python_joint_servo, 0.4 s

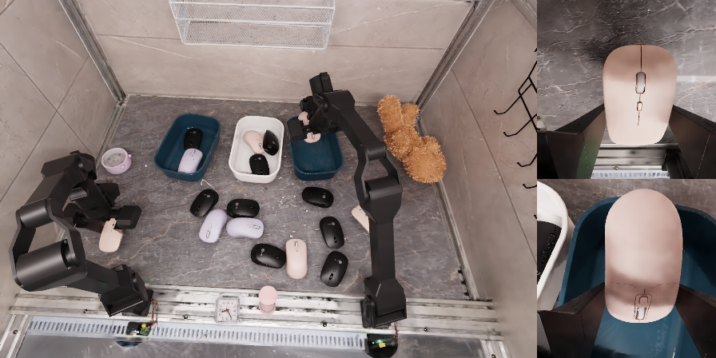R joints 16 134 122 -54 -1 -2, 528 -148 85, 39 13 -91, 32 -95 0, 54. L joints 27 85 54 -68 -4 26, 171 405 57, -18 -1 -98, 0 -100 1, 51. Camera -111 -24 821, 52 1 -85, 4 -100 2
right.servo_j([0.288, 2.330, 2.124, -0.945, -0.012, -0.034])
right.gripper.move(0.054)
left.servo_j([0.464, 1.482, 0.938, -1.189, -0.075, 0.455])
left.gripper.move(0.051)

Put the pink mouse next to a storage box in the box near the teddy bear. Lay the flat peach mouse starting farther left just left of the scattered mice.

right.servo_j([0.288, 2.329, 2.029, -0.849, -0.012, -0.035])
right.gripper.move(0.040)
left.servo_j([0.467, 1.502, 0.898, -1.129, -0.074, 0.454])
left.gripper.move(0.040)
